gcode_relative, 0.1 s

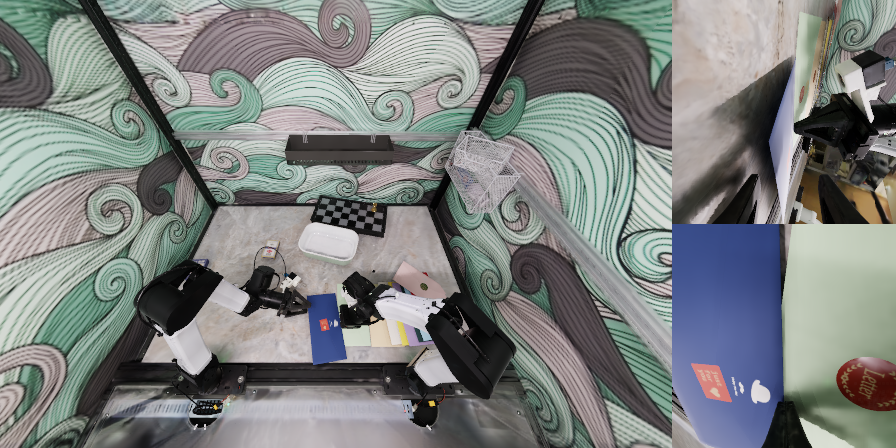R 158 -88 15, -7 45 -89, 14 -88 -46, 0. L 204 43 37, -11 -94 -33, 6 -34 94, 44. Camera -59 -63 801, 65 0 -76, 0 -100 0

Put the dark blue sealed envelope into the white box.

T2 G91 G1 X4.8 Y-5.2 Z1.1 A0.1 B-0.1 C1.0 S43.7
